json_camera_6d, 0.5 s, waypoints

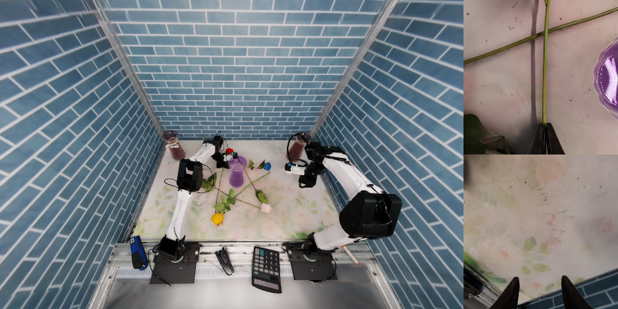R 375 149 727, -1 64 77, 49 -67 56, 43. L -28 87 943, 48 59 65, 2 73 -68, 3. Camera 803, 1 -64 -77
{"right": {"position": [0.375, 0.149, 0.727], "rotation": [-0.872, -0.383, 0.303, 0.489, -0.667, 0.562], "gripper": 0.043}, "left": {"position": [-0.028, 0.087, 0.943], "rotation": [0.875, -0.347, -0.339, 0.024, 0.729, -0.684], "gripper": 0.003}}

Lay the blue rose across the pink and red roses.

{"right": {"position": [0.375, 0.150, 0.726], "rotation": [-0.871, -0.386, 0.304, 0.491, -0.667, 0.560], "gripper": 0.044}, "left": {"position": [-0.028, 0.092, 0.943], "rotation": [0.879, -0.359, -0.315, 0.037, 0.709, -0.704], "gripper": 0.001}}
